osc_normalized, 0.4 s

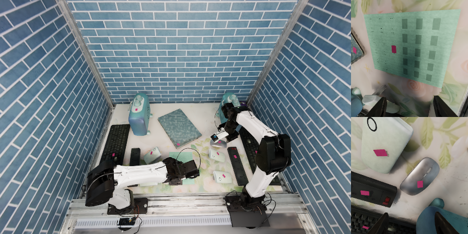R 336 -250 125, 3 0 -100, 89 45 3, 59. L 142 56 100, 40 -4 -91, -92 -1 -40, 59. Camera -129 64 884, 64 -1 -77, -2 -100 0

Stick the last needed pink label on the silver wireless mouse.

done
